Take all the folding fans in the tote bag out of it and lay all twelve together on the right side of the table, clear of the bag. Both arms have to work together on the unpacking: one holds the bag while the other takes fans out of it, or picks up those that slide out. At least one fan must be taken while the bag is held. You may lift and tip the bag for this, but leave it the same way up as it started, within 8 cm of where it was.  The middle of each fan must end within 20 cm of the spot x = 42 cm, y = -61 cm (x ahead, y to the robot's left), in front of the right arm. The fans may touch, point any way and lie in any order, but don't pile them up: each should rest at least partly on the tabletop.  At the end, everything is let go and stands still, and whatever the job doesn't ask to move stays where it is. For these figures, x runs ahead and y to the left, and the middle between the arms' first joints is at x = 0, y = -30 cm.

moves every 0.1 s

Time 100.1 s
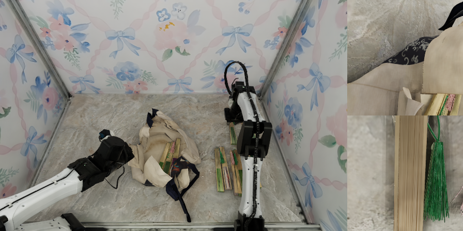C551 R574715409502599510600498499033 L455685353523566571579445526003

R470427486510497502500
R448408471515495503500
R428399462520492504500
R415402456522491505500
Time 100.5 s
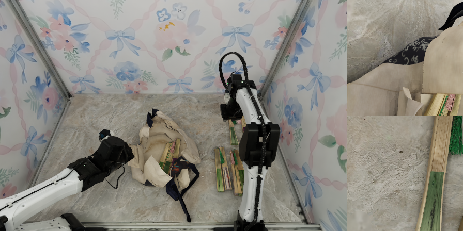C551 R560690397500598519600498507033 L455685353523566571579445526003

R414409459523491505500
R418417460522493505500
R422422457520494505500
R423432454517495505500
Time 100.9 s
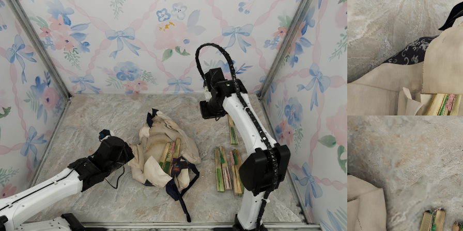C551 R531664382491591539598500522033 L455685353523566571579445526003

R423440450514496504500
R422458449511497503517
R421472449509498503517
R429498455504500501521
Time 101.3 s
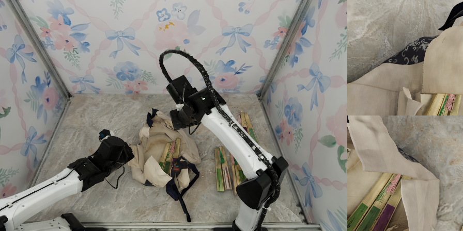C551 R502653363484588545594499535053 L455685353523566571579445526003

R437514463501503501513
R459543486494509499507
R475570502487513496500
R494585512481518495500
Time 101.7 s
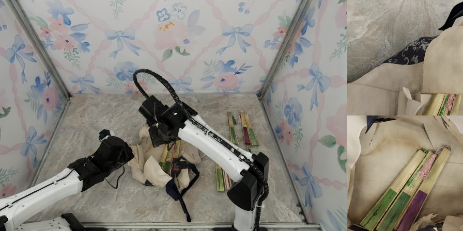C551 R489668355490593537594497533062 L455685353523566571579445526003

R501585512479520496500
R504571513480521500515
R504561513482520501515
R502548513485518502523
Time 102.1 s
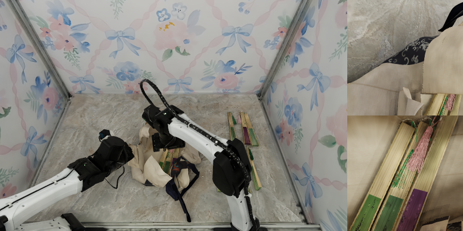C551 R493692359502599516599496515080 L454685354523566571579445526003

R502541511487516502515
R498523507492511503508
R494508505497507503500
R492499503500504503500
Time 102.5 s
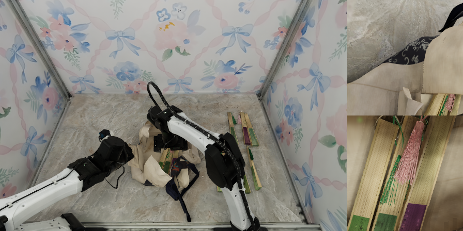C551 R495700361503600506600497505091 L454685354523566571579445526003

R492498502500503503500
R494499501500503502500
R495500501
R496500502
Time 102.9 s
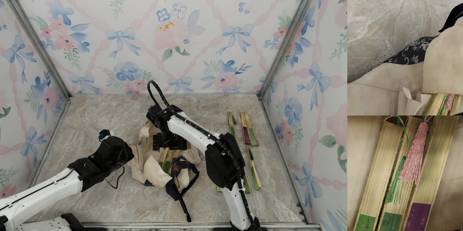C551 R494699361501600506600499503091 L454685354523566571579445526003

R497501501
R498501501
hold
hold
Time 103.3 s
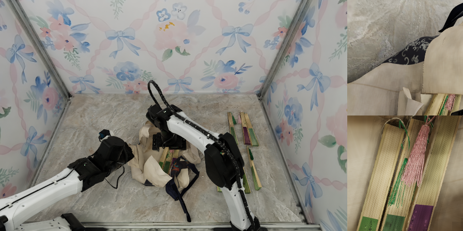C551 R493700362501600506600499502091 L454685354523566571579445526003

hold
R500509501499501500500
R500517502498503500500
R500524503497504500500
R501527502496505499500
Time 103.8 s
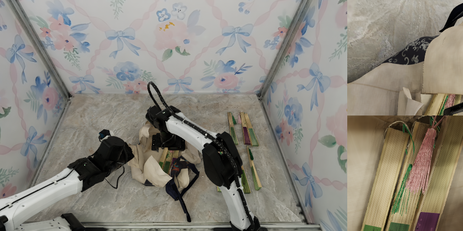C551 R492703363500600505600500500091 L454685354523566571579445526003

R503530501497504499500
R505531500498503499500
R506531499
R504530500
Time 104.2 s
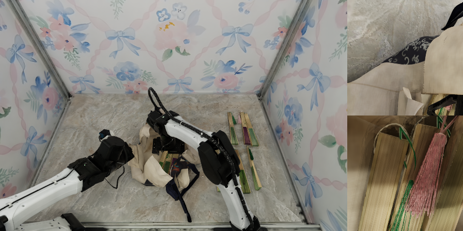C551 R492711363501600504600499498091 L455685354523566571579445526003

R503521500
R504514499
R504508499
R505506498
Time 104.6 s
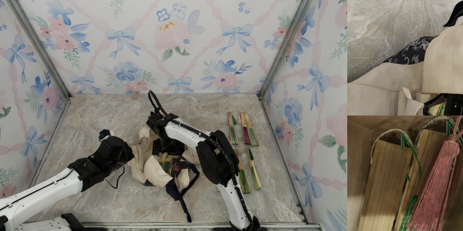C551 R492714363500600504600500497091 L455685354523566571579445526003

R505506498
R505506498
R505504498
R504503498
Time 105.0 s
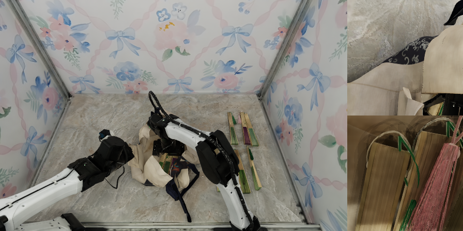C551 R493716363500600504600500497091 L455685354523566571579445526003

R504502498
R503501498
R502500498
hold
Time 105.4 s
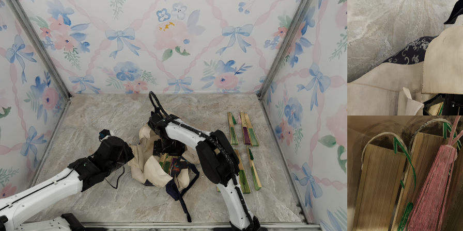C551 R493716363501600504600500497091 L455685354523566571579445526003

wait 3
R500501499499499500493
R498501499499499500493
R498501499500500500489
R498501500500500500492
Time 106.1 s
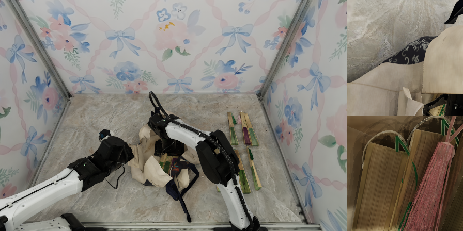C551 R493716363501600503600499497080 L455685354523566571579445526003

R497501501
R497501501
R497501501
R497501501
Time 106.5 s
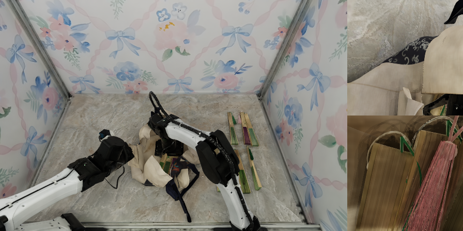C551 R493716363501600503600499497078 L454685354523566571579445526003

R497501501500500500494
R498501501500500500494
hold
hold
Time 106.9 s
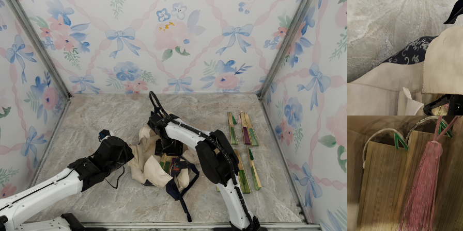C551 R493716363501600503600499496074 L454685353523567571579445526003

hold
hold
R500502500500499500493
R500502500500499500493
R500502500500499500494
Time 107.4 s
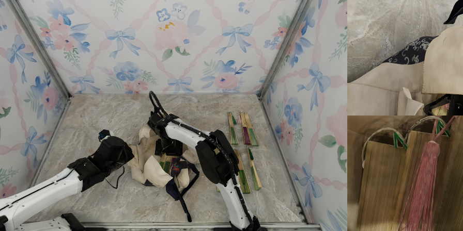C551 R493716363501600503600499496072 L454685353523567571579445526002

R500502500500499500494
R501502499500499500494
R501502499500499500460
R501502499
R501502499
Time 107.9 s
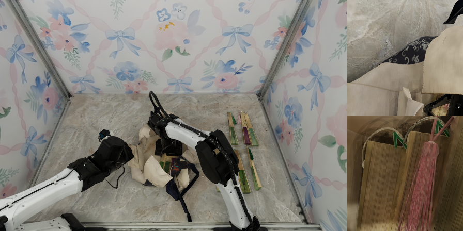C551 R493716363501600504600500496072 L454685353523567571579445526002

R501502499
R501502499
R501501499
R501502498
R501502498
R501502498
R501502499
R502502499
R502502499
R501502498
R500492500
R500482502
R496474505505496499490
R492466506510493500490
R494470505510494500490
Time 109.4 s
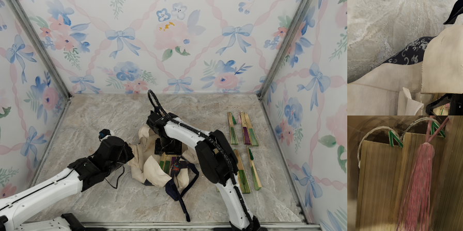C551 R492715364502600505600498498071 L454685354523566572580446525002

R495471505509495501490 L500501498
R497472506508498502490 L500502498
R498472506507499502490 L500502498
R498472506507499503490 L500502498
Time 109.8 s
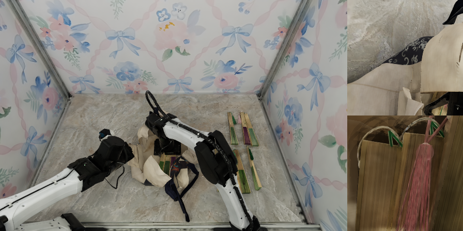C551 R492714364503600506600497501071 L454685354523566572580446524002

R498472506507499503490 L500502498
R497473505507500503490 L500502498
R496478504505500503490 L500501498
R496486502503501502490 L500502498
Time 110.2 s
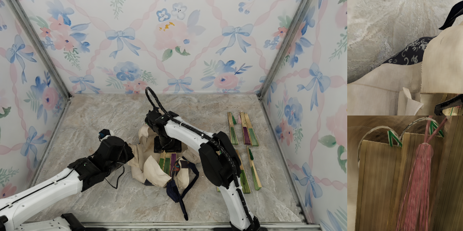C551 R492708365502599511600498502071 L454685354523566572580445525002

R497496501
hold
R499502500
R499502500
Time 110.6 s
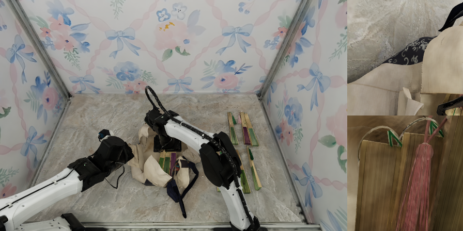C551 R492707365502599512600498502071 L454685354522566572579445526003

R499502500
R499502500
R499502500
R499502500
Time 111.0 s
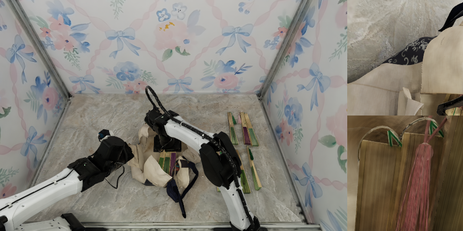C551 R492707365502599512600498502071 L454685354522566572579445526003

R499502500
R499502500
R499502500
hold
R499502500
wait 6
R499492501506494501490
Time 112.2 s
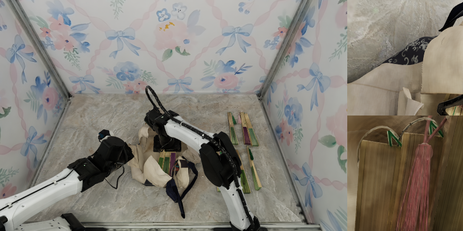C551 R491707365501599512600499502071 L454685353523566571579445526003

R498484502512489502490
R498473502519484503490
R496459506526481504490
R494449513531479506490
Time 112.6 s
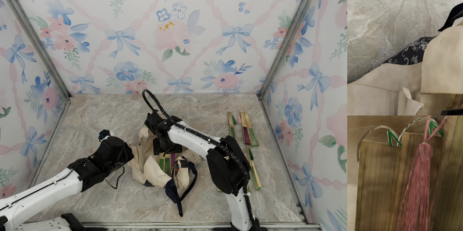C551 R490702363495597525599501516071 L454685353523567571579445526003

R493447516534478507490
R492447519534479508490
R490445520534480509490
R491433519529486507490
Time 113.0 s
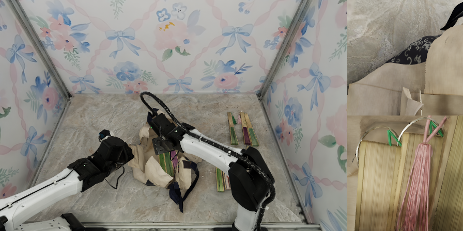C551 R488690364479586546593504536071 L454685353523567571579445526003

R493422517523491505490
R497412514517497502490
R501405511512501501490
R516411507502506502490
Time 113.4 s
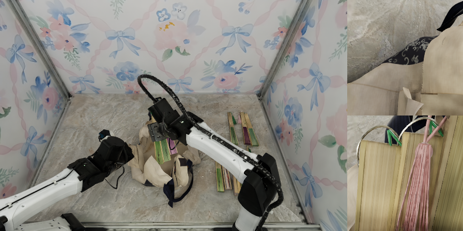C551 R485662368470576558591504541071 L454685353523566571579445526003

R531427505493510502490
R551459509481515501490
R566485514472518501490
R573515519471516498490 L509491503497500511499
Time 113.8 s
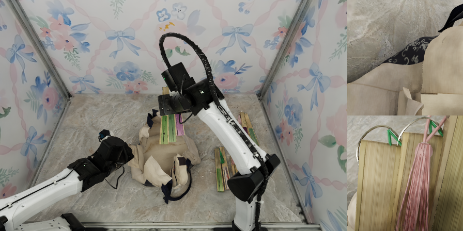C551 R498640376473578556595514526071 L454685353522567571580446526003

R571533521474513495490 L517483505494500522499
R567552525479508491490 L528474509491500534499
R561557534486504489490 L529472509490499541499
R557561542492501488490 L518471505490498541499
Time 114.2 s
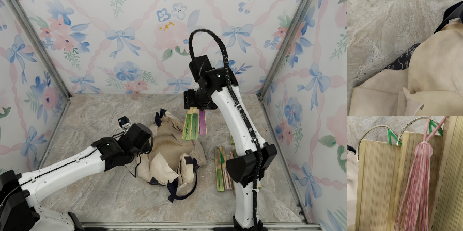C551 R522654385488591540599509509071 L468676358504575566593472525003

R554561550495500488490 L504471500490496539499
R548562555497499491490 L475475506492499531499
R544563555498498492490 L456479514494503523499
R539567549496498494490 L436489528496508518499
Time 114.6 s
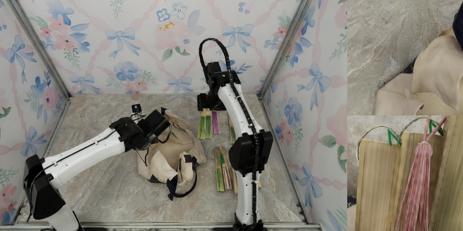C551 R538675399496595532600502506071 L466669362485578561597499524003

R535568545494499495490 L431489540498512514499
R531570542493499497490 L434488545500517509499
R529569541493499498490 L445488549501522506499
R523556531494499499490 L453490552501525504499
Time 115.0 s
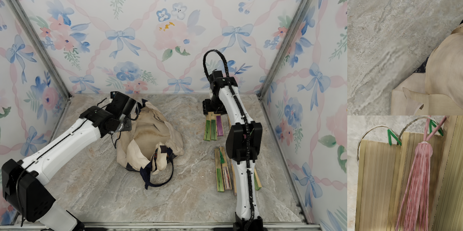C551 R548698411500597523600498505071 L440667376481578560598512516003

R517545521494499500490 L458490555502527504499
R510535507496498500490 L463491557502528504499
R506531501498498501490 L468493560503529504499
R505530498497499501490 L473494565504529503499
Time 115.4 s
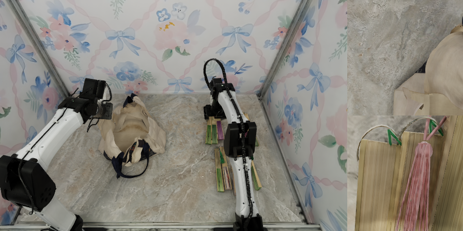C551 R551714413501599514600498506071 L422667392488579561598518497003

R505518506500499501490 L474494565505529503499
R505504513504499501490 L474492566506528503499
R505504512504499501490 L474492566507528504499
R505507505501500501514 L476495561507526504499
